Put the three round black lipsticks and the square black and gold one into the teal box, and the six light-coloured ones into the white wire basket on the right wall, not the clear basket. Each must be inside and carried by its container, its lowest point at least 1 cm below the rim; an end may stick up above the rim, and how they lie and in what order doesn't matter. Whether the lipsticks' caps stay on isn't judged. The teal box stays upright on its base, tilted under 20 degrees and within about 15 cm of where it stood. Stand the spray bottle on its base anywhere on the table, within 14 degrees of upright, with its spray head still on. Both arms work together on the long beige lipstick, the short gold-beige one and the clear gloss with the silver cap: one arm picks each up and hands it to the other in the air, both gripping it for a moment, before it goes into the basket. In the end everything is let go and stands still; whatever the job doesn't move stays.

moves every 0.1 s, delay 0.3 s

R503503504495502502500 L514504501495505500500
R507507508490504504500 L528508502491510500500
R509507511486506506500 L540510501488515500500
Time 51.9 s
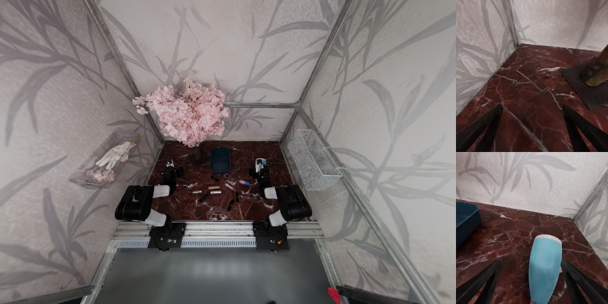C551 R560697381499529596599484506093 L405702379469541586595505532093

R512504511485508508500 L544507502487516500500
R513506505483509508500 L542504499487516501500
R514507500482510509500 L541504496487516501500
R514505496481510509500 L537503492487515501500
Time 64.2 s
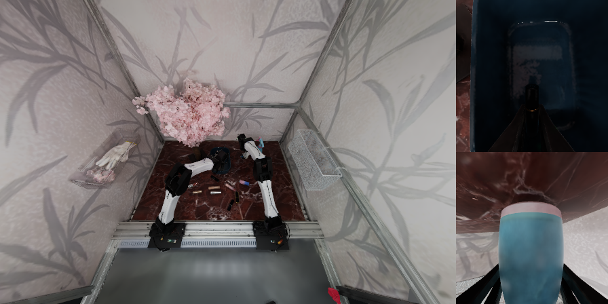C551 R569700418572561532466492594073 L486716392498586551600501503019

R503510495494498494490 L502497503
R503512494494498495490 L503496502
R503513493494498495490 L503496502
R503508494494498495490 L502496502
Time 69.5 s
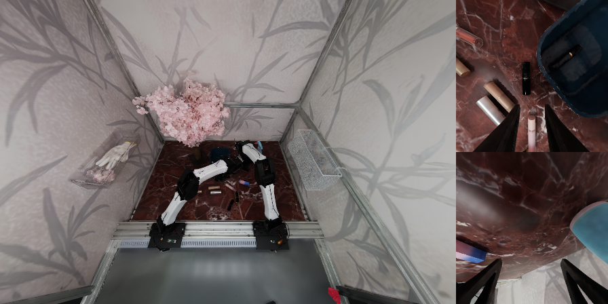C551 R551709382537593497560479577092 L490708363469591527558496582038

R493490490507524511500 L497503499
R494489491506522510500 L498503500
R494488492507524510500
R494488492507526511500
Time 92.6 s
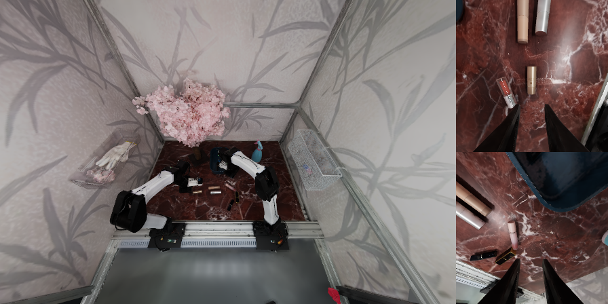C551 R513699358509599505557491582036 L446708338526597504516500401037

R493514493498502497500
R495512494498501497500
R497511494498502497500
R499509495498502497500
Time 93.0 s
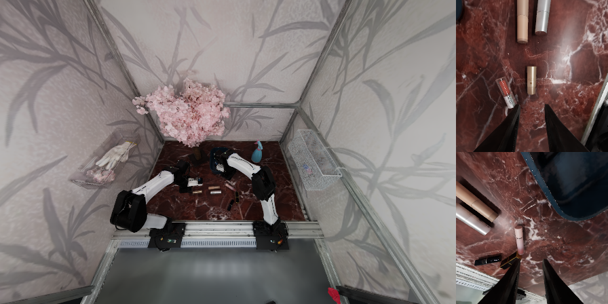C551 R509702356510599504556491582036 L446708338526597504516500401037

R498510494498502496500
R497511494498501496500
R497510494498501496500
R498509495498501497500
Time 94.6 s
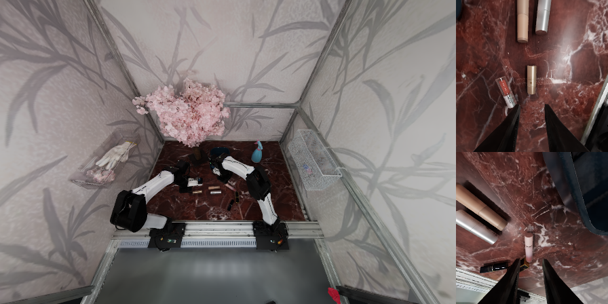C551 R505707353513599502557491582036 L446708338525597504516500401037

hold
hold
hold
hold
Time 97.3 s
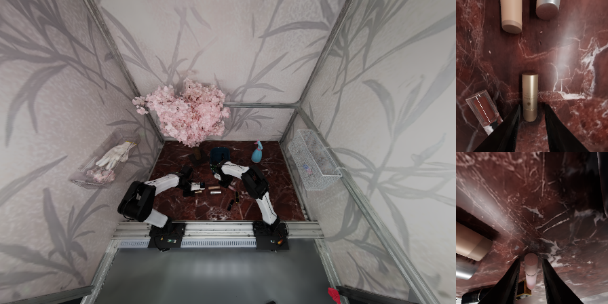C551 R506722352514599501557491582036 L448723338525597503515499401037

hold
R500499499500499500474 L500500500500500500474
R500499499500499500474 L500500500500500500474
R500499500500499500485 L500500500500500500485
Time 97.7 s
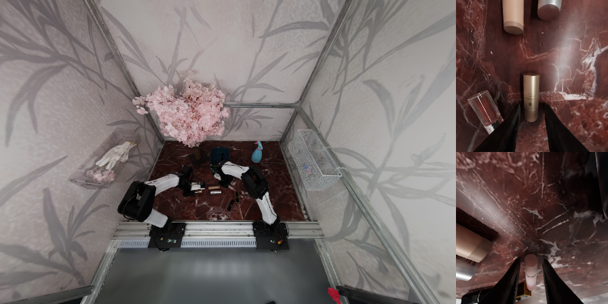C551 R506722352514599501557491582036 L448723338525597503515499401037

R500499500500499500494 L500500500500500500493
R500499500500499500494 L500500500500500500493
R500499500500499500494 L500500500500500500493
R503476502501500501490 L506478502500500499490
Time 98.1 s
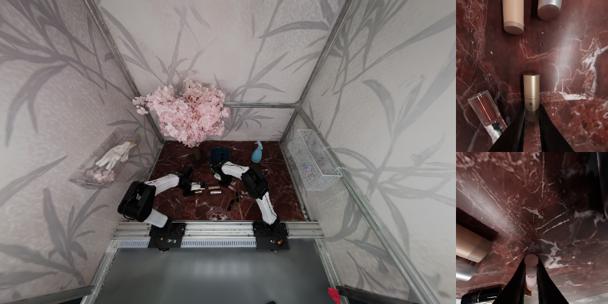C551 R506722352514599501557491582017 L448723338525597503515499401019

R505453505502501502490 L512457504501501498490
R511441510504503504504 L521455507502501497490
R514435517507504507500 L525463507502501496490
R521439518507505508500 L526479500499500497490
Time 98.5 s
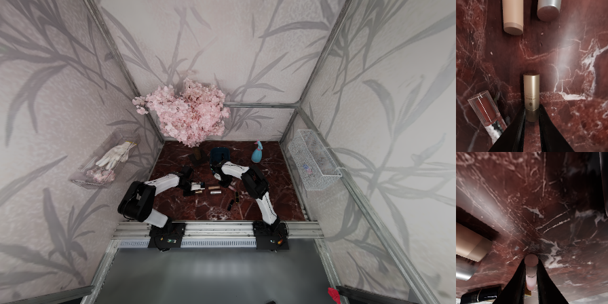C551 R507721351516599500556491582017 L449721338525597501515498401019

R518456512504504505500 L518490496497500498490
R518462511505503505500 L520492499498499497490
R520462511506504506500 L524493503499499496490
R524456513508504508500 L529492505499500495490
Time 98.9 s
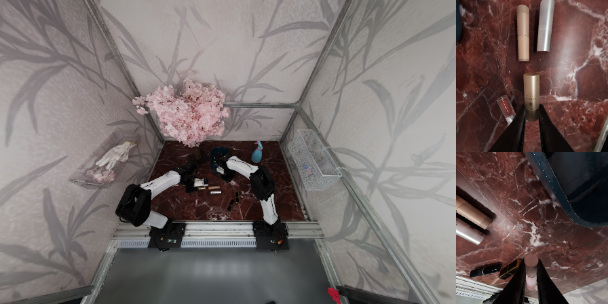C551 R512705357510599505561490578017 L457712339527596504511501401019

R520461511507504508500 L526492506500500495490
R521463509507504508490 L527492506501500494490
R522466507507504507504 L529491506501500493490
R526463507508504507500 L534490506501500493490
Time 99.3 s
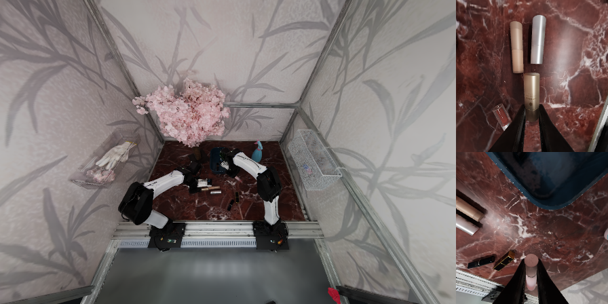C551 R519696362506599511566488574017 L463712339528596502510499401019

R521467505507503507500 L529490507501500493490
R522466504508503507500 L529489508501500493490
R522467502508503507500 L530488508501500492490
R526464502509504507500 L534487508502500492490
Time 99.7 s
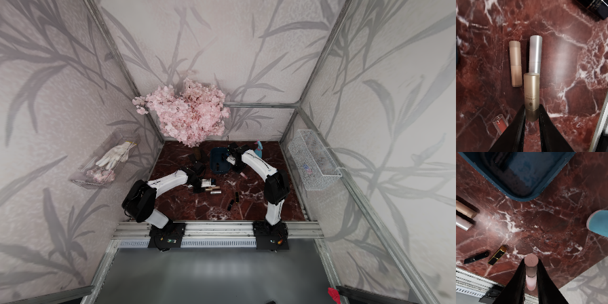C551 R528688365502598517570486570017 L470711338530595502509499400019

R521468502508503506500 L529487507502501492490
R521467500509503506500 L529486507501500492490
R522467498510503506500 L530484509501500492490
R527463497511504507500 L534483510501500491490
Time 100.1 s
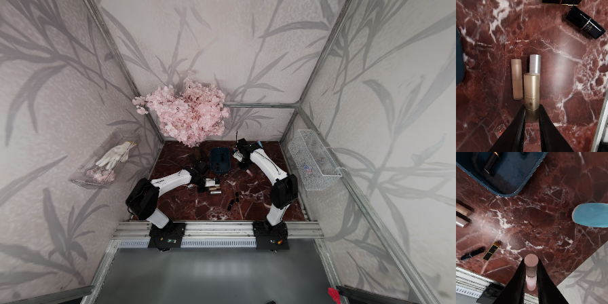C551 R536679366500597524574484565017 L477710339533594502508500400019

R522468498510504506500 L529485508502501492490
R521468497510503505500 L527484508501501492490
R522469494510503505500 L526483509501501492490
R527466492512504505500 L529481510501501491490
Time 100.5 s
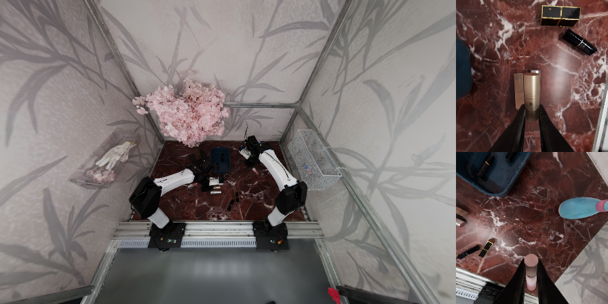C551 R545671366498595532578481559017 L484708340537593503508500400019

R522470493511503505500 L524484508501501492490
R520469492512503504500 L524483508501501492490
R521469491511503504500 L526481509502501492490
R526467489512504503500 L529478511502501491490
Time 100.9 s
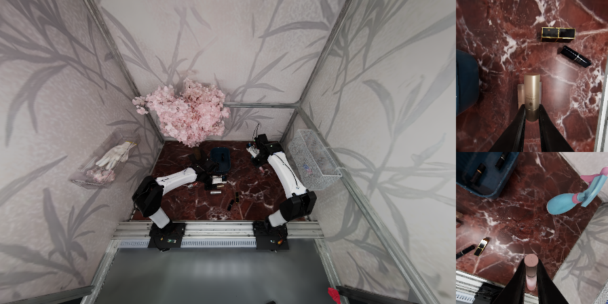C551 R554664364498591541582478553017 L489705342541591504508500400018

R520472491511503503500 L524481509502501492490
R518469492512503503500 L525479509501501491490
R520468493513503503500 L528478509501501491490
R526464493514505503500 L534473511502502489490
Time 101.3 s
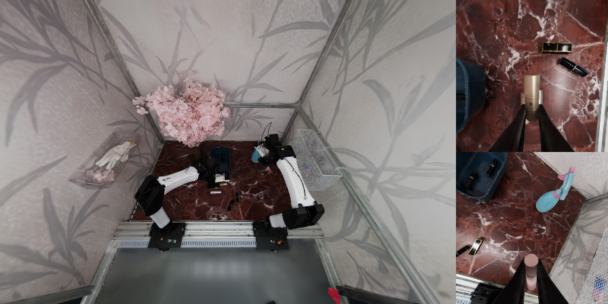C551 R563656361500588548585474546017 L494701344545589505508502400018

R519467495513503502500 L528477508501502491490
R523456499517504502490 L535471508501502489490
R531446503520506501490 L544464509502503487490
R543435505522509501504 L556453509502504483490
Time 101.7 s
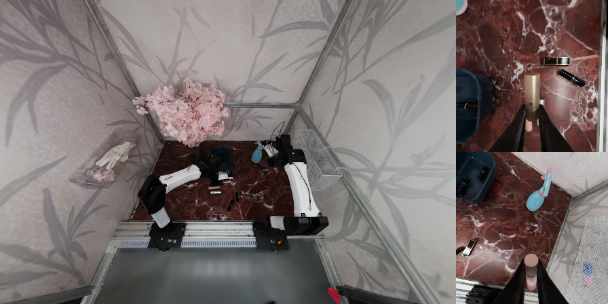C551 R572651358504584554588472538017 L501696346550587506507503400018

R546430506524508499500 L562446506502505481490
R544432504523506497500 L562443503501505481490
R543439503520505496500 L561442500500505481490
R541443501519505495500 L559442495499506481490
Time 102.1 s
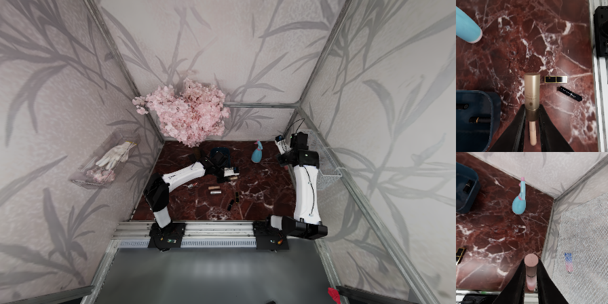C551 R586636358512574566592466521017 L515686348559580506504505400019

R540443497518504493500 L557442490498507481490
R531453495515502493500 L538460491498505486490
R524462496512501494500 L521477494498503491490
R519476497507500495500 L508490498498502495490
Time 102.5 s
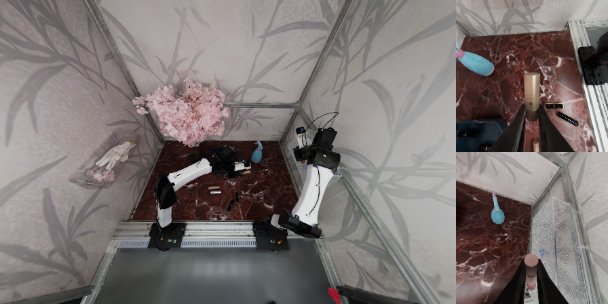C551 R603621356524562575592460504017 L534669348573568505500507400019

R520483498505500496490 L505492503499501496490
R521490497502500498490 L505492503500501496490
R521495497501500499504 L504492504500501496490
R518500497499499500500 L504492504501501496490
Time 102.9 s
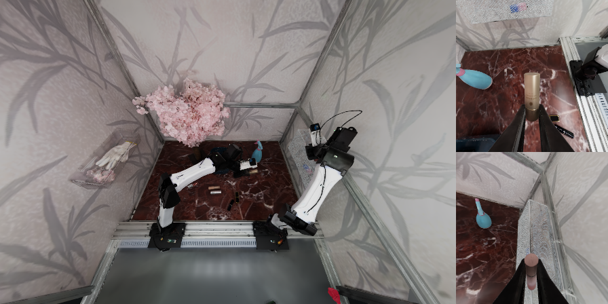C551 R613615354531557576590456497017 L538665345576565501498505400019

R516504497498498501500 L503492504501500496490
R514507498498498502490 L503493504502500497490
R513509498497498502490 L502495502
R512511498497498503504 L501496501
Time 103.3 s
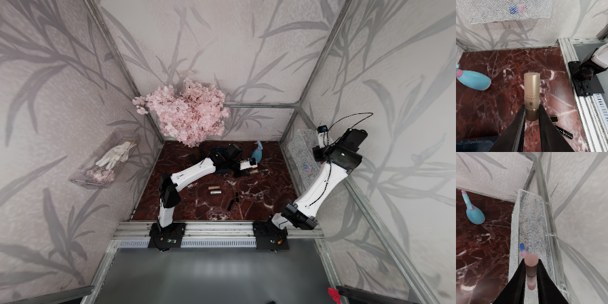C551 R621619351532563571591458496017 L539664345577563500497504400019

R512513498496498504500
R512515498496498505500
R511515499496499505490
R509515499496499505490
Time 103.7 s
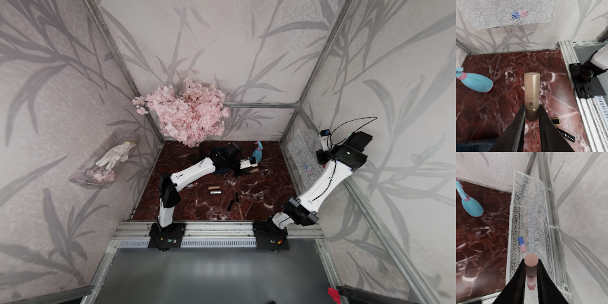C551 R626625349530570565593462498017 L540663346578562501497505400019

R508514500496499504504
R506509501498499503500
R505509502498500502500
R504508502498501502490
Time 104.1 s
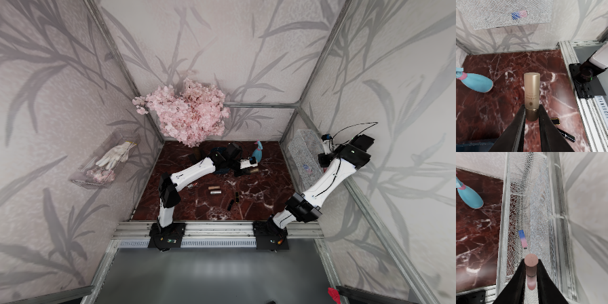C551 R630633348525577558595469500017 L540663346579562501497505400019

R504509501497501502490
R504509502497501502504
R504505503
R503504503499501500500
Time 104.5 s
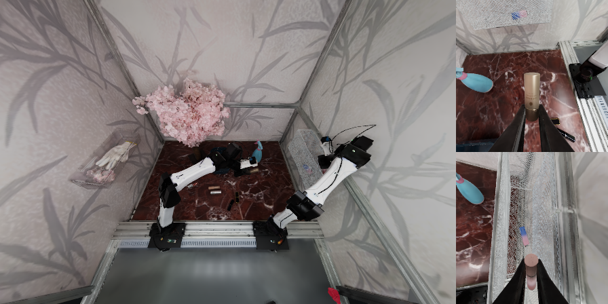C551 R631637347523581554596472501017 L540663346579562501497505400019

R502504503499501500490
R502505503499501500490
R502505504499501500504
R502503505
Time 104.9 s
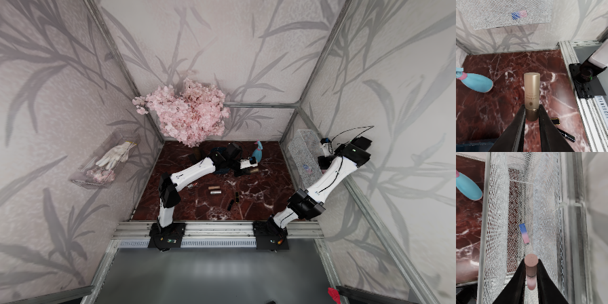C551 R632640347522583550597474501017 L540663346579562501497505400019

R502500505
R502498505502501500490
R502498505
R501498506502501500504
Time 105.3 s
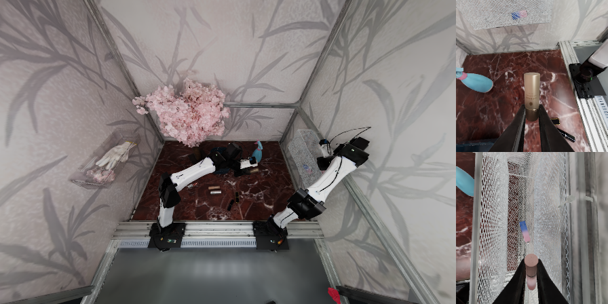C551 R632642346522585548597474502017 L540663346579562501497505400019

R501497505
R501497505
R502497504502501500490
R502496503
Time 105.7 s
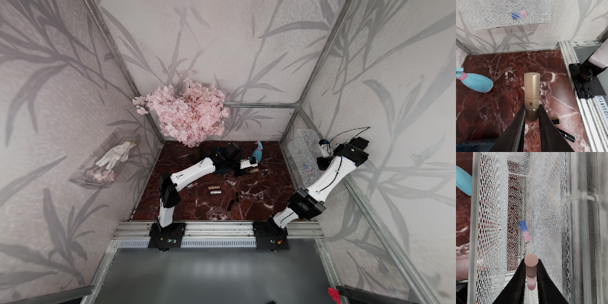C551 R632642347522585548597475502017 L540663346579562501497505400019

R501495503502500499504
R501495502
R500495502
R500497501501499499490
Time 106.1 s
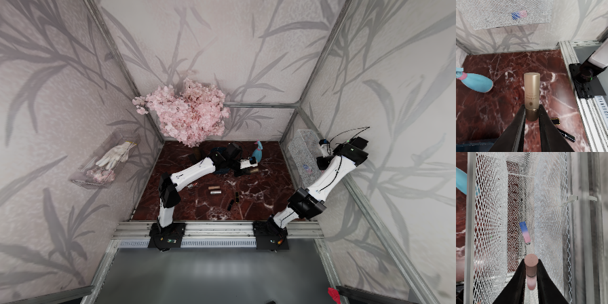C551 R632642347521585547597475500017 L540663346579562501497505400019

R499498501
R499499501501499500504
hold
hold
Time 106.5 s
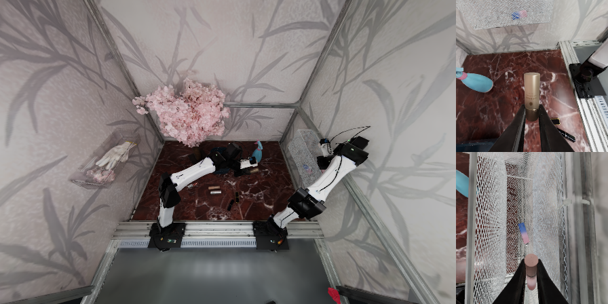C551 R633641348523585548597474500017 L540663346578562501498505400019

R499500500500499500490
hold
R499500499500500500504
R499500499500500500515
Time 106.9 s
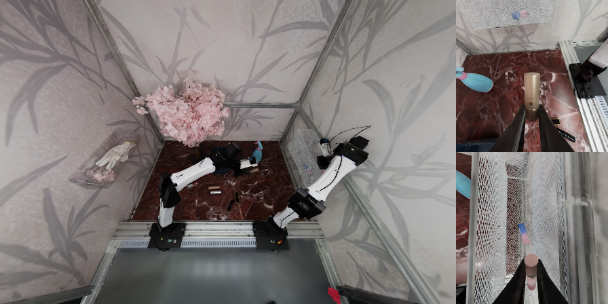C551 R632641348522584549597474500017 L540663346578562501498505400019

R499500499500500500515
R500500499500500500510
hold
hold
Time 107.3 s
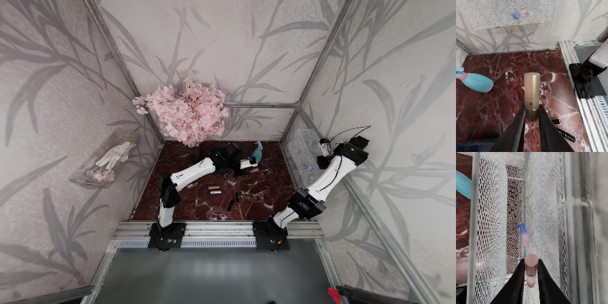C551 R632641348522584549597474500030 L540663346578562501498505400019

hold
R496483497507498497500
R492464496514496494500
R480450493520495493500
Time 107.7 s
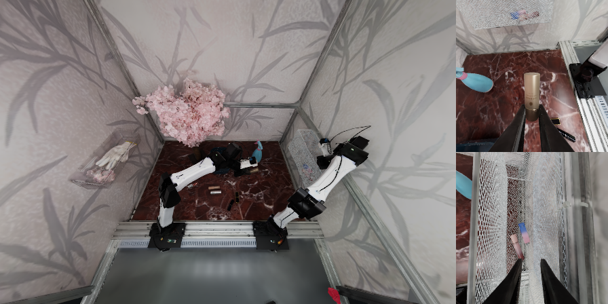C551 R632641348522584549597474500030 L540663346578562501498505400019

R469441491523495492500
R459455495520494497500
R456473499515494503500
R458498504508495511500
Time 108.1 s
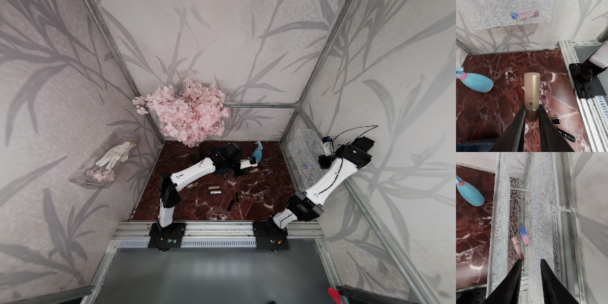C551 R628631346524575562595470499030 L540663346578562501498505400019

R460513508504496516500
R462520508501497518500
R462520505500498517500
R465516502499498515500
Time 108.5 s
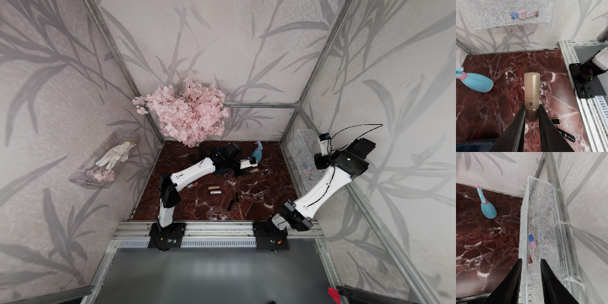C551 R614625345517568572596473502030 L540663346578562501498505400019

R468514500499499514500
R472514499498499513500
R472516497497500513500
R472516497497499513500
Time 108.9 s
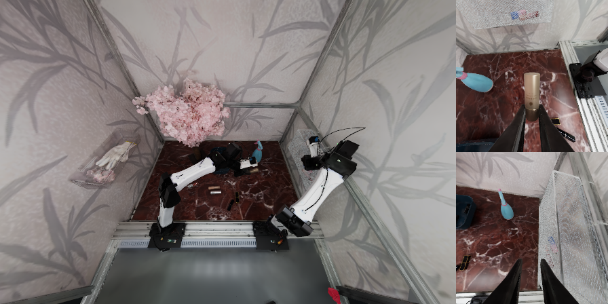C551 R603631347504570571599488507030 L540663346578562501498505400019

R472516495496500512500
R473516494496500512500
R473516494495499512500
R474516493495499513500
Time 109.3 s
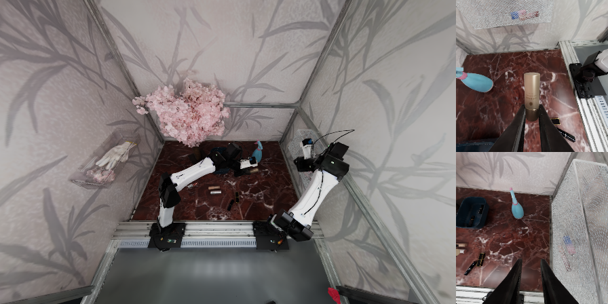C551 R595636346494572569599498510030 L540663346578562501498505400019

R473517493494499513500
R472518493494498514516
R471517493494497515516
R471516493494497516508
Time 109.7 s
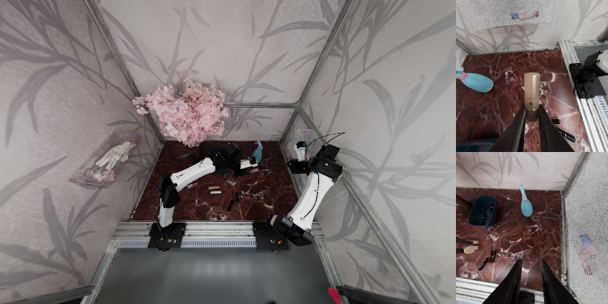C551 R587641345485574566599509512030 L540663346578562501498505400019

R470516493493496516500
R468515493493495517500
R467514493493494518500
R467512494493494520500
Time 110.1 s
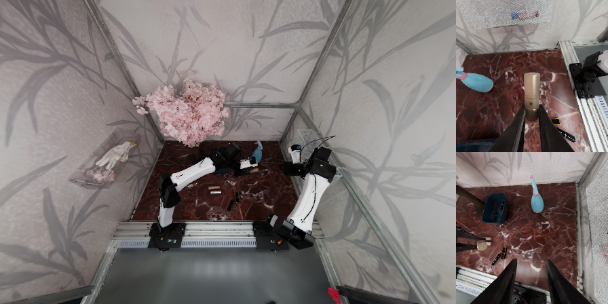C551 R579646344473574561596521516046 L540663346578562501498505400019

R466510494493493522500
R465507495493493524500
R464506496492492526500
R464506498492492528500
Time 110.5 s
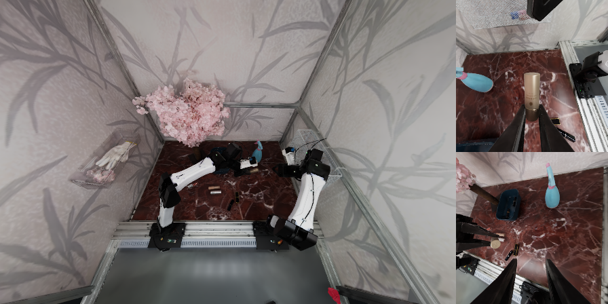C551 R570650343457572555590537522046 L540663346578562501498505400019

R464505499492492528500
R464505500492494526500
R467503502493495523500
R476501503495497517500
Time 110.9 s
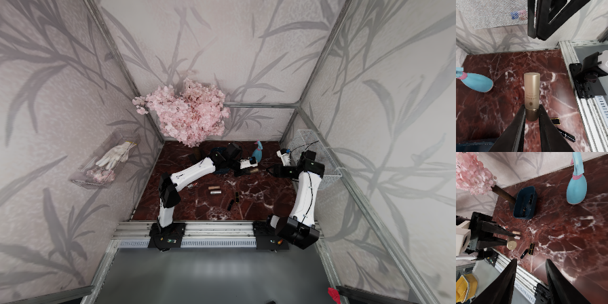C551 R561653343438563547577558526046 L540663346578562501498505400019

R482500504496499513500
R485501505497500510500
R485503504497499508500
R487502503498500506500
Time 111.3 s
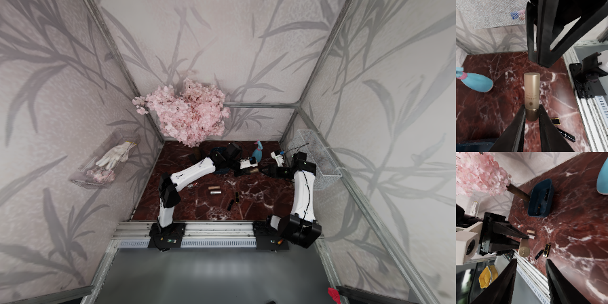C551 R553654343426553541565571527046 L540663346578562501498505400019

R489500502499500505500
R490500502499501504500
R490500502499501504500
R490501502499501503500
